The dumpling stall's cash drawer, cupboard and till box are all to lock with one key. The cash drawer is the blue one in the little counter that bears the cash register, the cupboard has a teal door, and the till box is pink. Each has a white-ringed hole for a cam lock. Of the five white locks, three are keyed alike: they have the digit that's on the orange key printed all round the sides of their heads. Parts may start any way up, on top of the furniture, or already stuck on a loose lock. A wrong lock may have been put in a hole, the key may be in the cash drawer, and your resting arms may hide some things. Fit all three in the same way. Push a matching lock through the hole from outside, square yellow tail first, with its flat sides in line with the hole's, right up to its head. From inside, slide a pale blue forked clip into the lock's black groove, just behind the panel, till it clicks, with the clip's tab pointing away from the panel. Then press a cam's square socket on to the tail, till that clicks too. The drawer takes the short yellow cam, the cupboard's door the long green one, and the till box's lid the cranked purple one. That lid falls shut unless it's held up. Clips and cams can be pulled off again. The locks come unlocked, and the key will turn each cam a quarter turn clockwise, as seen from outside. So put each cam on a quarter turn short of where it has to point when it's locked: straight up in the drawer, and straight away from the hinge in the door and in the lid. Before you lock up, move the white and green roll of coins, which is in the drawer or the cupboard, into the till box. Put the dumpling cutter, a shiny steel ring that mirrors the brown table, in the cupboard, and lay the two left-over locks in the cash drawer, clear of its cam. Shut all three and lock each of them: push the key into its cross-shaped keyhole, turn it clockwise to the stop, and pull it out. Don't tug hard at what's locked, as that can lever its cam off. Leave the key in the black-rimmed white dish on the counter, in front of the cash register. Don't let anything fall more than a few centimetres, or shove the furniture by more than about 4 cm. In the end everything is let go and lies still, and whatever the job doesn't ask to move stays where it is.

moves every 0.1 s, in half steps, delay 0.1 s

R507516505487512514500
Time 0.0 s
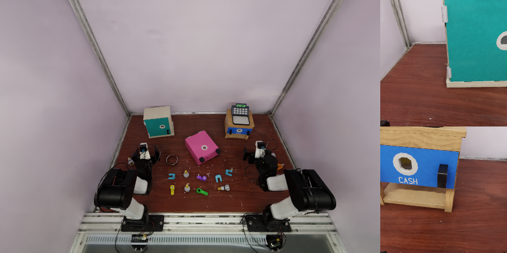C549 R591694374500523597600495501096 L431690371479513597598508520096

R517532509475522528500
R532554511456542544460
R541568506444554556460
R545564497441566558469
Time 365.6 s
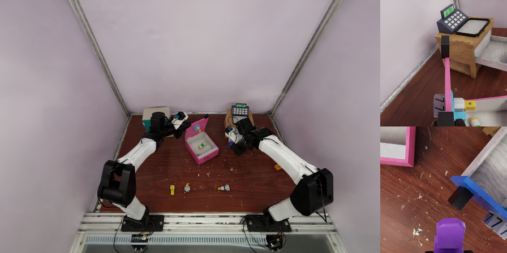C549 R557680364486590541585490552021 L496656389581525553549521415011

R376448577545548597490
R379444578542546603490
R384432575540542609490
R391416571539538614490
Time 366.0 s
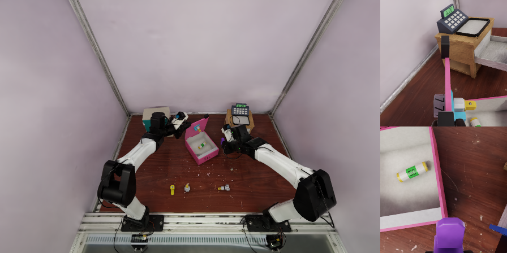C549 R543682371467576556593515534021 L496656389581525553549521415011

R396406568538534617490
R402408555533528620490
R410412543527520621490
R422410529522514621490
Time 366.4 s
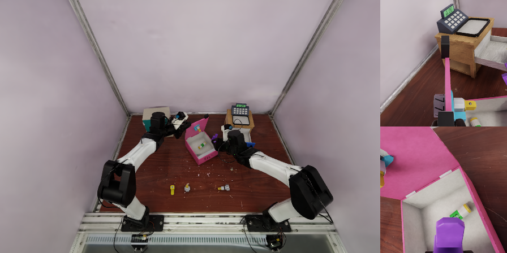C549 R528681378447545572578559520021 L496656389581525553549521415011

R429402518521508624490
R441398506520502622490
R449400495518498619490
R465406495515498609490
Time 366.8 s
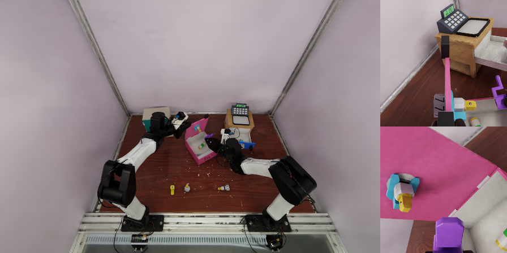C549 R520680380438520576547587516022 L496656389581525553549521415011

R478412494514498600490
R483408498516496590490
R487408501518496582490
R487426501515496561490
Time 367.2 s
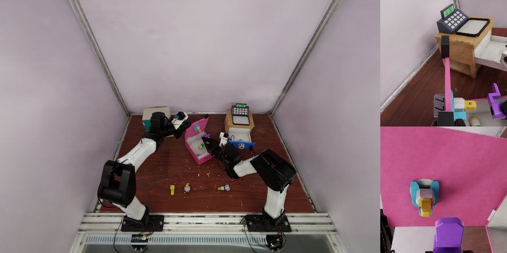C549 R515678380435492576505599514022 L496656389581525553549521415011

R489442502513498543490
R503460498512498525490
R514478496511500510490
R511480496510500506490
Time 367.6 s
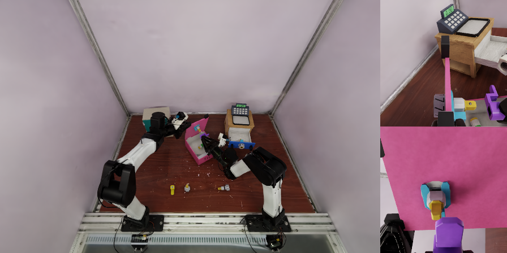C549 R514676380436483575492599515022 L496656389581525553549521415011

R509480495510500506490
R505476497510500506490
R505474497510500506490
R505476497510498506490
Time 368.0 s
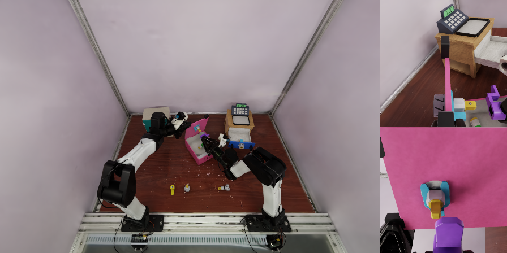C549 R515676380436484575493599515022 L496656389581525553549521415011

R505476497510498506490
R503480498508500507490
R501486497506500503490
R499494498
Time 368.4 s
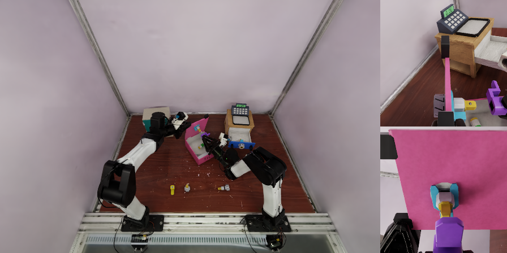C549 R516673380436479574490598519022 L496656389581525553549521415011

hold
hold
R497504499
R497504499
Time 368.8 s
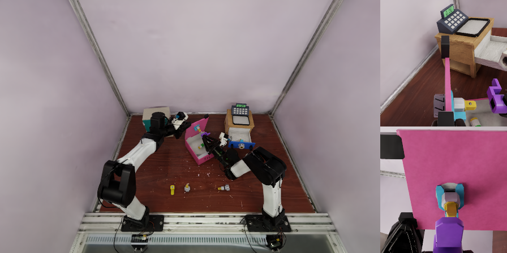C549 R516673380436478574490597520022 L496656389581525553549521415011

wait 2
R487500510497504499490
R477498516497506499490
R474496520497508499490
R473496518497508499490
R479502519497506499490
R483502519497506499490
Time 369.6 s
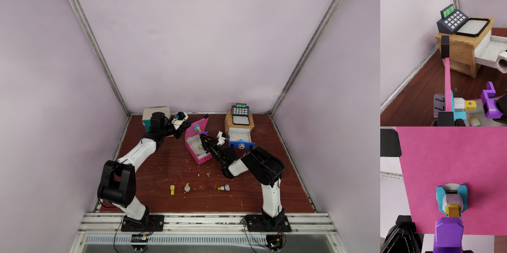C549 R512672382438478575489597520022 L496656389581525553549521415011

R484498521
R487496514
R495498507499502498490
R504506502
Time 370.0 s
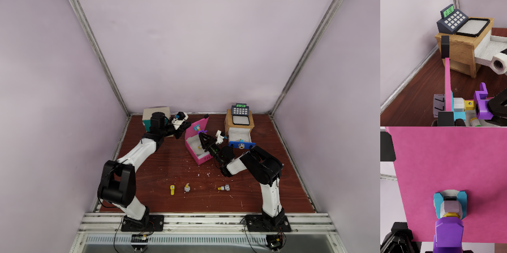C549 R511672384439478576490597520022 L496656389581525553549521415011

R508508502499500498490
R512510500
R508508498
R506504499
hold
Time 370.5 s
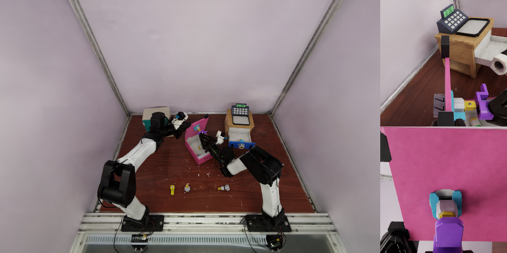C549 R512673384438479576491598519022 L496656389581525553549521415011

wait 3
R504500502
R504500502
R504500502
R504500502
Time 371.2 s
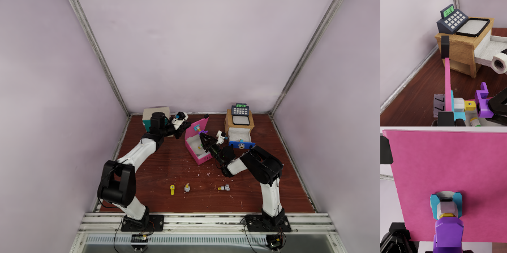C549 R512673384439479576491598520022 L496656389581525553549521415011

hold
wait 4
R499502503
R499502505
R497502506
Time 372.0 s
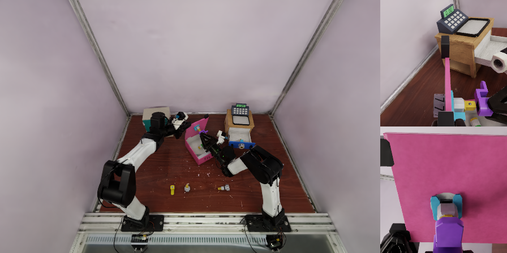C549 R513673384438479576491598520022 L496656389581525553549521415011

R497500506
R496496509
R496492509503500501490
R495492512
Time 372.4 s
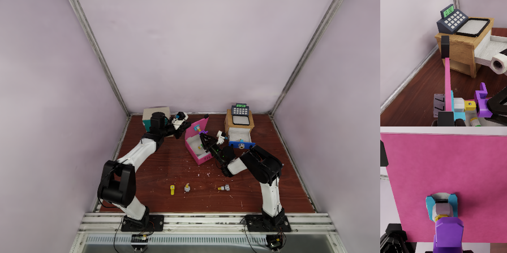C549 R513674384438479576491598519022 L496656389581525553549521415011

R494490513
R493488511
R493488508
R495492507
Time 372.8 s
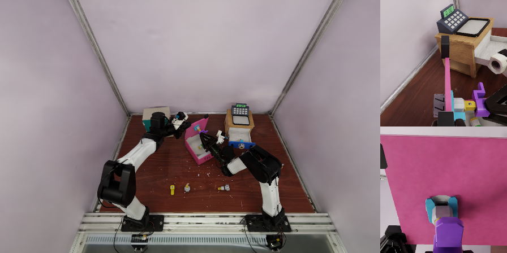C549 R512674385438479576491598520022 L496656389581525553549521415011

R495492507
R495492507
R497494506
R497494506
R497494506
R497494506
R500486504503500505490
R504478502502498508490
R504472502503498510490
R504468502505498509490
R503464501506498510490
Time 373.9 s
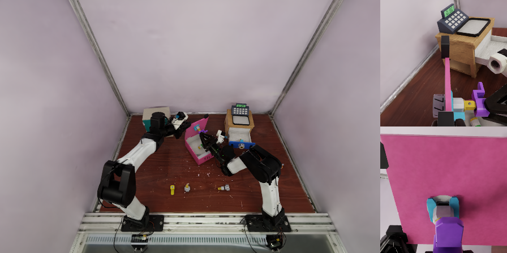C549 R512673385437478575490598520022 L496656389581525553549521415011

R504460500509500511490
R504458500509500511490
R504454500510500513490
R504462500508500509490
R504470502505500509490
R504470502505500509490
R501476502504500507490
